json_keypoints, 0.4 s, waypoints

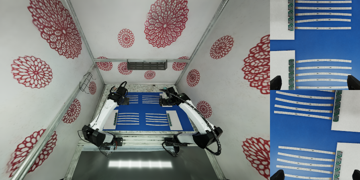R 295 -207 232, 40 3 -91, 7 -100 0, 92. L 304 207 233, 43 0 -90, 0 -100 0, 92. Camera -94 83 881, 65 0 -76, 0 -100 0
{"right": {"points": [246.1, -210.9, 341.4, 290.4, -151.2, 231.7, 298.8, -263.1, 231.6]}, "left": {"points": [253.2, 207.6, 341.8, 304.4, 151.1, 233.4, 304.5, 263.4, 233.1]}}

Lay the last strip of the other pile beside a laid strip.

{"right": {"points": [251.8, -210.9, 342.9, 303.7, -154.4, 234.8, 303.1, -267.2, 234.4]}, "left": {"points": [253.4, 207.8, 341.9, 304.6, 151.0, 233.6, 304.7, 263.8, 233.3]}}
